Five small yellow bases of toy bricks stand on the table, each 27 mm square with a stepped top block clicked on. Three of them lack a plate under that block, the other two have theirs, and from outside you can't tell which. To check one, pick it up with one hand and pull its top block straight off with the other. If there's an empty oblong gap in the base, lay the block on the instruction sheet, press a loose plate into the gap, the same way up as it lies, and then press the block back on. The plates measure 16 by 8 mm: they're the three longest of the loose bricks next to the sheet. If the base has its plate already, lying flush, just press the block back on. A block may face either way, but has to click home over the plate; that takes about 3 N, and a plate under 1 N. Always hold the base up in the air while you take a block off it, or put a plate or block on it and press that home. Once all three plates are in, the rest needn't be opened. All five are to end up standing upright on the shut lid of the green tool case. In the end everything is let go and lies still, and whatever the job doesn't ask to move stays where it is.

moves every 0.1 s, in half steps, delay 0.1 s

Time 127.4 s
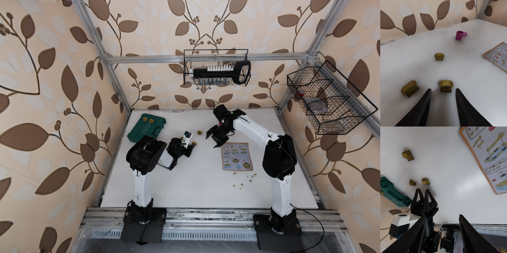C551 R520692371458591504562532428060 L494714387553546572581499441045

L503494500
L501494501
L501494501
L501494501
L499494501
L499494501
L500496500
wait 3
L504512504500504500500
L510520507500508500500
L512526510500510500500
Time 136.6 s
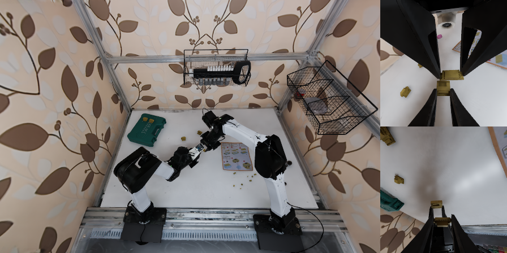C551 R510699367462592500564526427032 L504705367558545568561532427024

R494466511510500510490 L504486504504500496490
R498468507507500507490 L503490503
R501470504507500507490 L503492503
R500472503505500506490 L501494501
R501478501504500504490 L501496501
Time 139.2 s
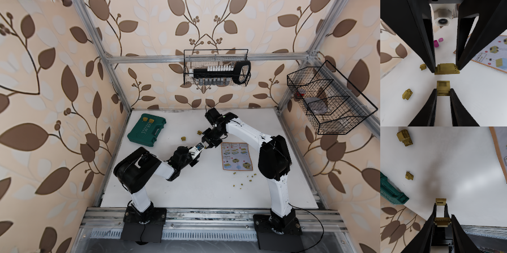C551 R513695368460592502568531433032 L505704367558543569561533428024

R589554471485446476490
R587556476484444474490
R587556484487442474490
R590554484487442474490
R567536481489456480490
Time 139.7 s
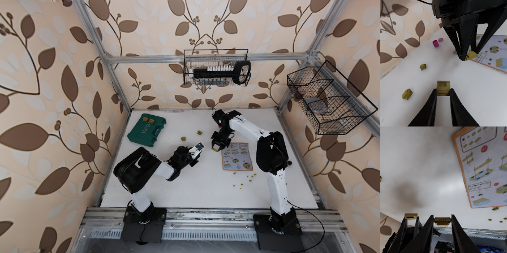C551 R529704367474595486588517455032 L505704367558543569561533428024

R568534482488456478490
R573536484486454477490
R558530486489462480490
R568538482485460478490
R578540484485456476490
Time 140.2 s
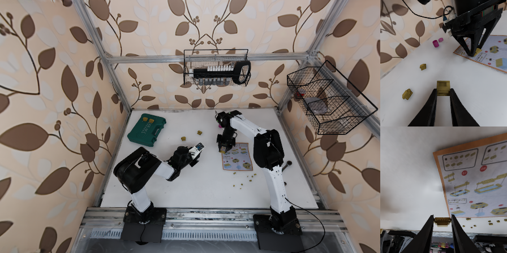C551 R540711368488597478597507478032 L505704367558543569561533428024

R563530485488466481490
R544532483489478486490
R525532482490486490490
R516532482492492491490
R512536481490496493490
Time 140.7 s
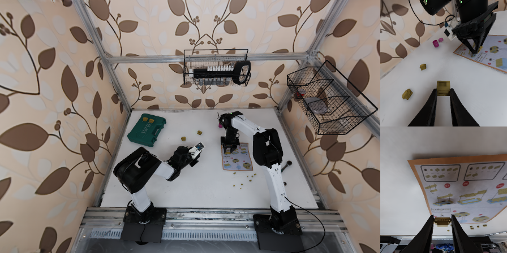C551 R548717369497597475600501493032 L505704367558543569561533428024

R509534480490498493490
R508528482492498494490
R508522482492498494490
R509518480492498494490
R509516480492498494518
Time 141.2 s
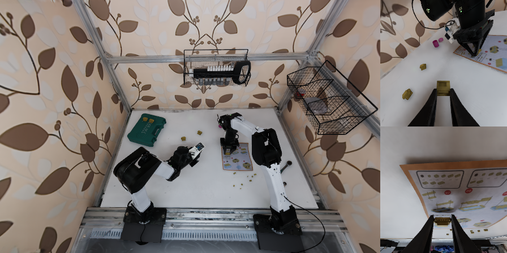C551 R548719369498597475600501493032 L505704367558543569561533428024

R510516479492498494518
R509516478490498493517
R508512482492500494500
R505506487493500496500
R503500489
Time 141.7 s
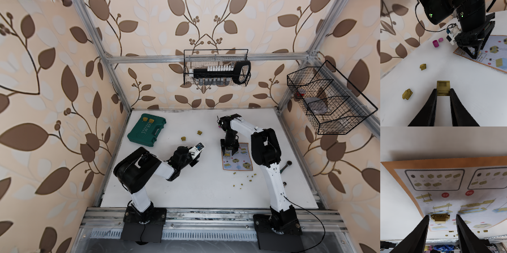C551 R548721368500596473600499494049 L505704367558543569561533428024

R500486492
R499472496
R502460484500484500500
R504452475503470503500
R509458448506458503500
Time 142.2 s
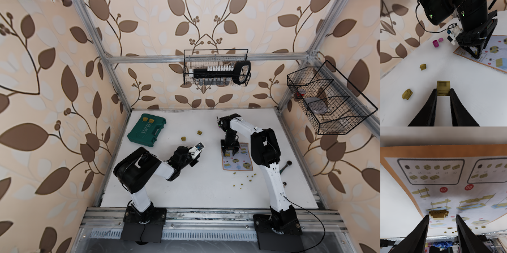C551 R550721364503595468600496499049 L505704367558543569561533428024

R510454432510454507500
R504456455515462510500
R501464469519464512500
R498476477521466513500
R501482466518468510500
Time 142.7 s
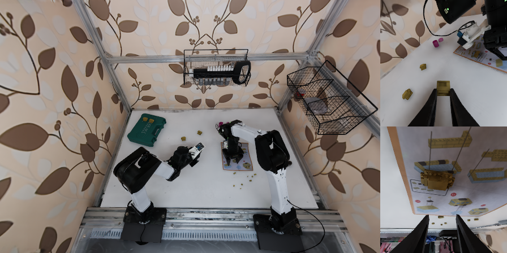C551 R553718348511594467597497524049 L505704367558543569561533428024

R495478486518476510500
R490478498519480512493
R491480503518482510493
R495480494515484510495
R493478496515484510500
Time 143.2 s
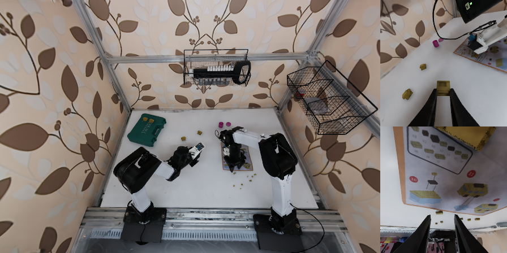C551 R555719341514594469593498537043 L505704367558543569561533428024

R492478500515488510500
R491478503515488510500
R491480503514490509500
R491480503514490509500
R491478503514490509500
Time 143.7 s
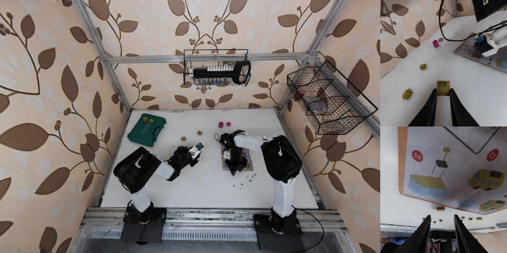C551 R555719337515595471590499543042 L505704367558543569561533428024

R490478510514494509500
R488478514512496510500
R488480517512498510500
R488480517511498509500
R490478515511500509500
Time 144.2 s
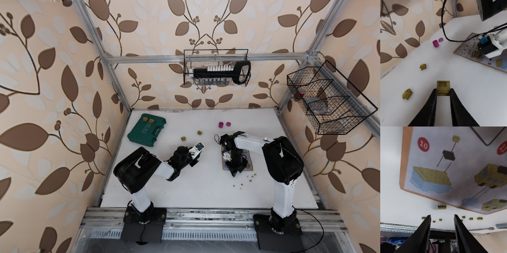C551 R555719336515595472589499546042 L505704367558543569561533428024

R490478515511500509500
R490480515510500507500
R494488511507500504500
R497496506
R498500504
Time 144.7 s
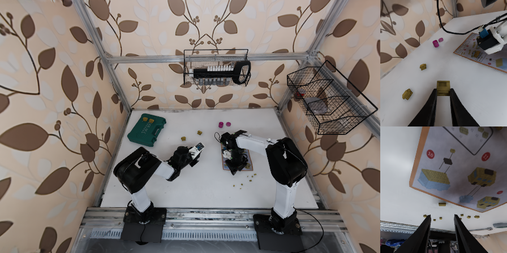C551 R555716338512596477589500546042 L505704367558543569561533428024

R498500504
hold
hold
R499508501500500500486
R497516500500500500486
R497522500500500500492
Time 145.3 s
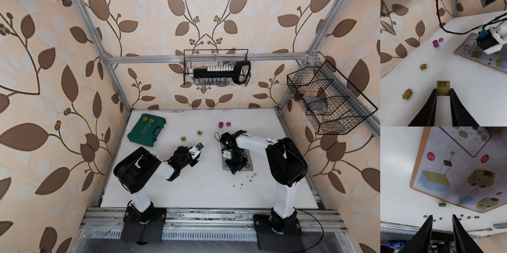C551 R554716338512597477589500546032 L505704367558543569561533428024

R499526496
R500530492
R503534489
R503538489494500497500
R503536486493500496500
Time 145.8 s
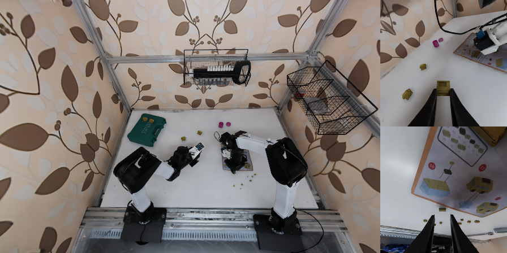C551 R553718340510598481589500546028 L505704367558543569561533428024

R505532485493500496500
R505526485493500496500
R505524485493500496500
R505522485492500494500
R505522485492500494500
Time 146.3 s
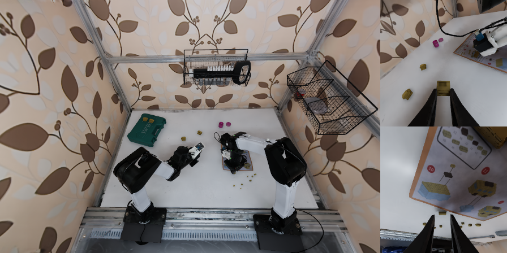C551 R553719340510598481589500546028 L505704367558543569561533428024

R505518485493500496500
R506512489494502497500
R502504496
hold
hold
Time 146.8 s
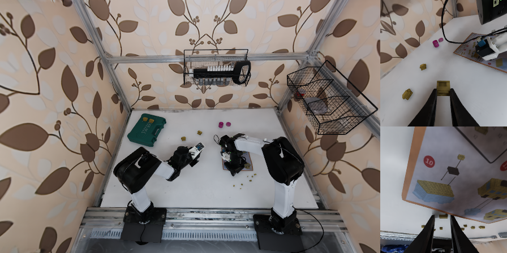C551 R554722338512597478589500546028 L505704367558543569561533428024

hold
R500500506
R498502507
R497502511
R495502513
R495502513
R495502513
R495502513
